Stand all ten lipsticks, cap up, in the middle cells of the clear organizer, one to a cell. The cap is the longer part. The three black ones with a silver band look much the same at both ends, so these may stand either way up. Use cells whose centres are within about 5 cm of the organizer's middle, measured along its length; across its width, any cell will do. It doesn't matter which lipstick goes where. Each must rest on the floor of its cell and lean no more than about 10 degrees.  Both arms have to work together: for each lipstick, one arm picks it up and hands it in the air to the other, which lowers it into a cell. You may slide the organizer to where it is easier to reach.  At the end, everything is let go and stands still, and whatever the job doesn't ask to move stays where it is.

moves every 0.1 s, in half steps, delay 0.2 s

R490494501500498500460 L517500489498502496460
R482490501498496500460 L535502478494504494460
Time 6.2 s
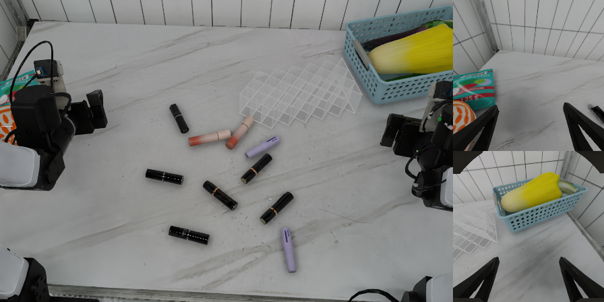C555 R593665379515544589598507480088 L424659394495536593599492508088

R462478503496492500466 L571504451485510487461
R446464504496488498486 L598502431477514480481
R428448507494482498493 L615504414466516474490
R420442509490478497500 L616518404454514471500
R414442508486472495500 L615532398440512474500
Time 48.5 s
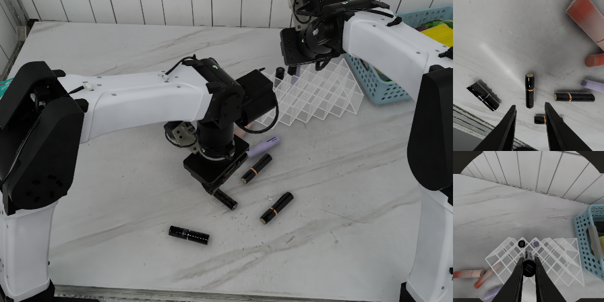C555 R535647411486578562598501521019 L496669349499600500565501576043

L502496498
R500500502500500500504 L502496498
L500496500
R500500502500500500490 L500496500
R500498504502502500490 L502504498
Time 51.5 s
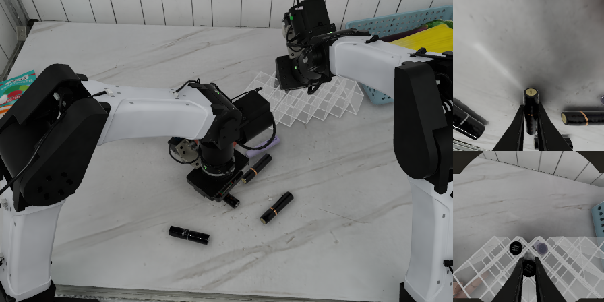C555 R535666411488581558598500520019 L497681350501600501565498576019

L496502496
L498502496
hold
hold
hold
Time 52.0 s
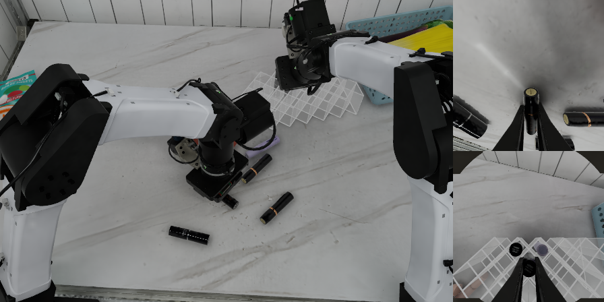C555 R535666411488580559598500520019 L497681349500600500565500576019

hold
hold
R500500500500500500504
hold
R500500500500500500514
R500500500500500500513
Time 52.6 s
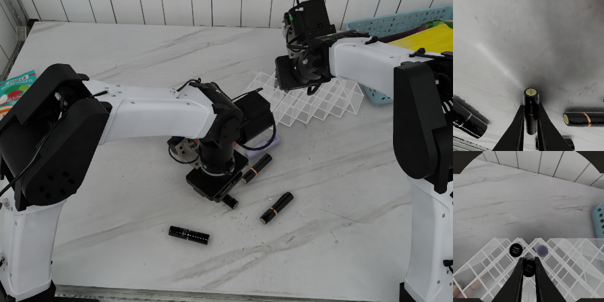C555 R535666412488580559598500521021 L497681349500600500565500576019

R500500500500500500509
hold
hold
hold
R502496498 L500496500502500498490
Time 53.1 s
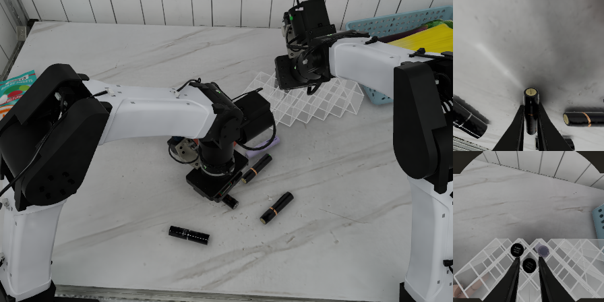C555 R535666412487580559598500521031 L497681349500600500565500576019

R502490498502500500500 L500490502
R502476500504500500500 L504476504506500494490
R502462500508500501500 L506462506507500489490
R501434490510502505500 L509434509503498486490
R501408480513504509500 L513406513499496480490
R488386441526510526512 L539382543485490459490
R474374408537514542512 L565362580476482437490
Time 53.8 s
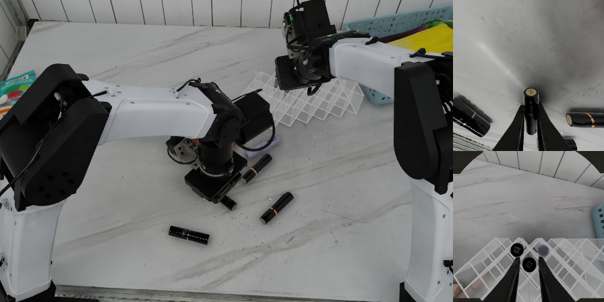C555 R535664411487580559598500521031 L495680347498600496565504576019

R460386382546516561507 L581368601469480420490
R439390392553516575500 L583398595460482414490
R436400408551514579500 L581426573458488417490
R439402422547512579500 L584430562462492418490
R446402439541510571500 L582420559477494425490
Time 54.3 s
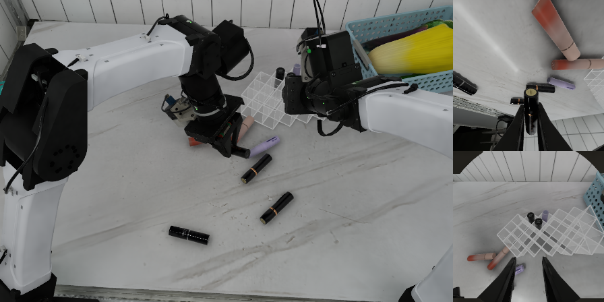C555 R531654385474563573596523514043 L504664366536591479551500586019

R452404447536508562500 L578410561487496433490
R464414466529506548500 L563416548496498446490
R476426476522506535500 L551424541501500458490
R489440493516506525500 L534438524504500470490
R496452498513506517500 L525446520506500476490
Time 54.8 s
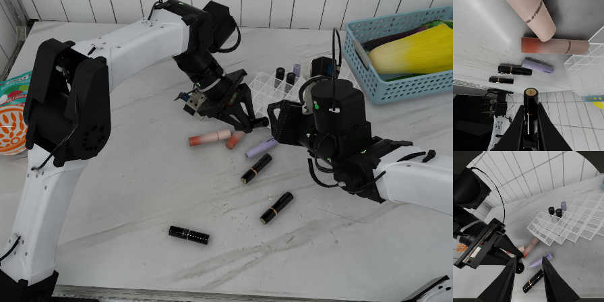C555 R523647373461542582586548517043 L513659375561573468546500589019

R498460500511504513500 L517452517509500479490
R498464500509504509500 L515454519511500481490
R496466498509502509500 L515456521511500483490
R496464500509502507500 L515456521513500483490
R496468500509502507500 L513460519511500485490
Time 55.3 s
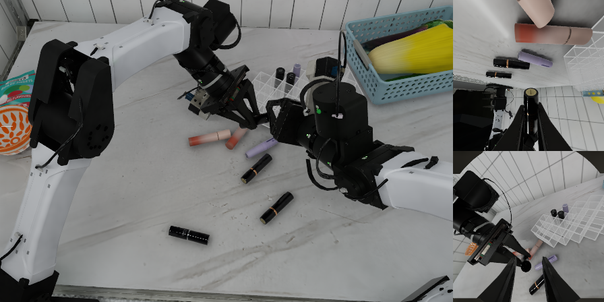C555 R523645373461539583585551516043 L515657375564570467546500589019

R498478500506500506500 L511470513509500489490
R498488502 L509476509509500491490
R500496500 L506480506508500493490
L502484504506500496490
L500486500
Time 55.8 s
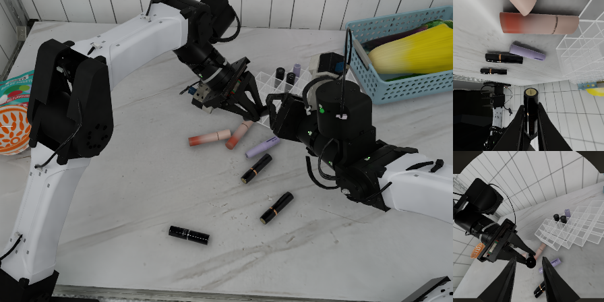C555 R522641373460534585583553518043 L517654378568567469546494589019

L498488498
L498488496
L498494496
L498500496
L498508498
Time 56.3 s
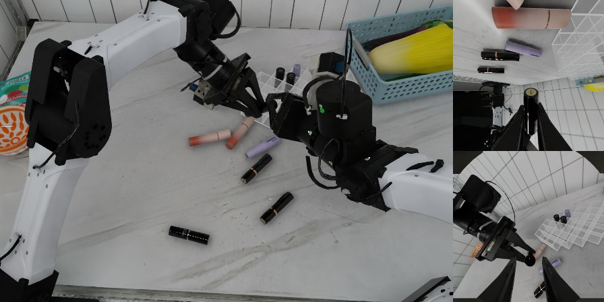C555 R522640373460534585583553518043 L517651378569566471546491588019

L498510498
L500508498
L500508500
L500506500
L500506500
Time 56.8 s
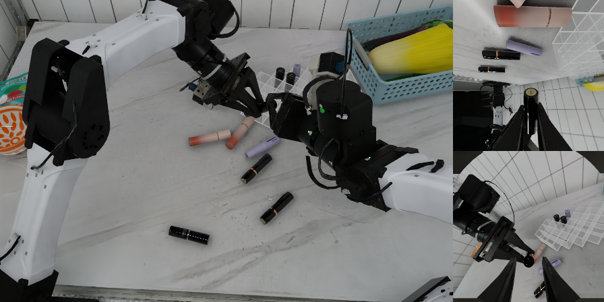C555 R522640373460534585583553518043 L517651378569567471546492588019

L500504500
L500504500
L500504500
R494508502 L500504500
R488514505500502498500 L500504500
R483522509 L500504500
R477534514 L500504500
R479534517 L500504500
R483528517 L500504500
R487516515 L500504500
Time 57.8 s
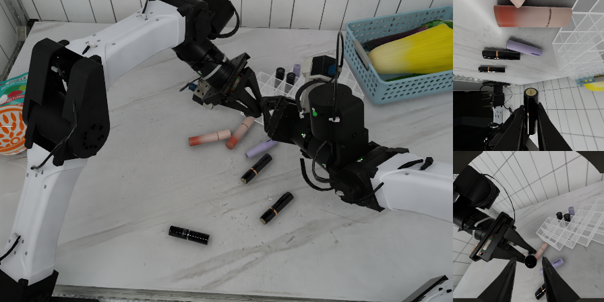C555 R519645374459536584583552518043 L517651378569567471546492588019

R491510515 L500504500
R495506512 L500504500
R497504510
R499504508
R498504506
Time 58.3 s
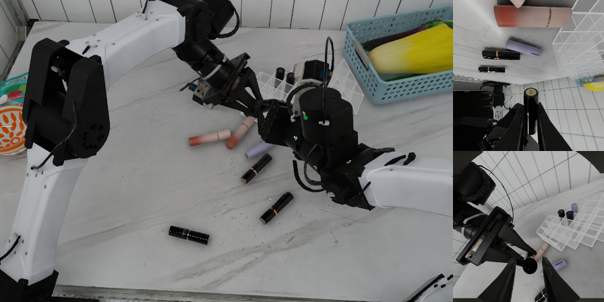C555 R517646375459535584583552519043 L517651378569567471546492588019

R498506506
R498506506
R498506506500502500469
R498502504500502500469
R498496504500500500483
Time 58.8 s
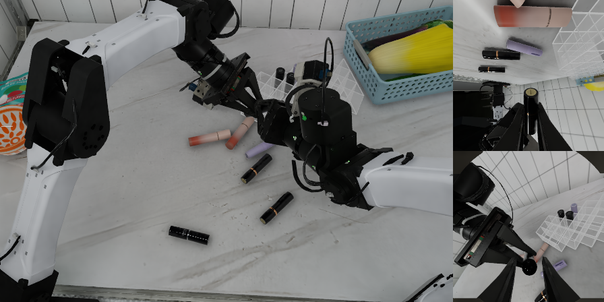C555 R517647375460535585583552518030 L517651378569567471546492588019

R500496504500502500494
R500496504500502500494
R500496504500500500494
R500496504500500500504 L500502500500500502526
R500496504 L500502500500500502526
R500496502 L500502500500500502518
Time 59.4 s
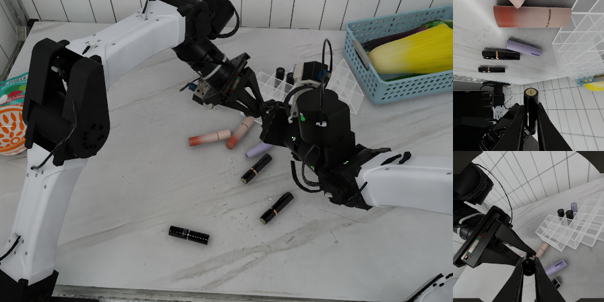C555 R517647375460535585583552518018 L517652378569567471546492588025

hold
hold
hold
L481480509
L461464515504502500500
